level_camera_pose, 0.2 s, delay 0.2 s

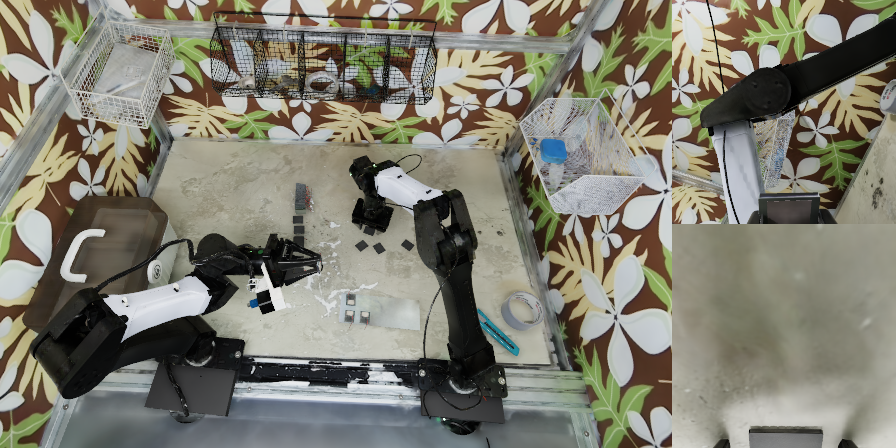R 113 913 546, 0 100 0, 94 0 -34, 47. L -29 652 312, 98 -16 -9, 13 95 -28, 22. Camera 926, 1 85 52, 100 -2 0
R528728386500600500594500466047 L493663328598484491513595472022

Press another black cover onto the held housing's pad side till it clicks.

R528729386501600499594499466030 L493663328598484491513595472009
